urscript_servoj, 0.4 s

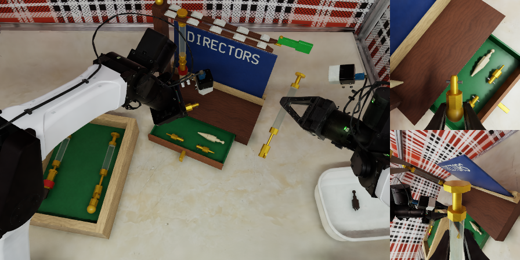R joints -6 75 34 15 -52 37, 354 -216 193, 65 71 -26, 24 -52 -82, 14. L joints -32 118 93 -39 16 42, 398 5 102, 21 -45 -87, -96 -26 -10, 18. Camera -6 0 755, 47 -4 -88, -2 -100 3
servoj([-0.1108, 1.3024, 0.5939, 0.2603, -0.9072, 0.6463]) # right
rq_move(214) # right
servoj([-0.5563, 2.0633, 1.6282, -0.6872, 0.2776, 0.7286]) # left
rq_move(202) # left

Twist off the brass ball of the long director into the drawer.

rq_move(255) # right
servoj([-0.5375, 2.2304, 1.8053, -0.8866, 0.1783, 1.0171]) # left
rq_move(216) # left
